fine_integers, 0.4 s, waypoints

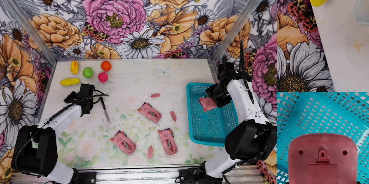R 353 -411 142, 6 -20 -98, -92 -40 2, 67. L 390 371 110, 42 76 -50, -27 -42 -86, 0. Camera 31 6 843, 48 -2 -88, -3 -100 1
35293,-41097,14168,25138,-16375,2421,6666,39001,37071,11019,-20342,5620,-2821,0

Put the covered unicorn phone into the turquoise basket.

35515,-41975,7090,21626,-20010,2497,2624,39014,37069,11024,-20339,5627,-2810,0
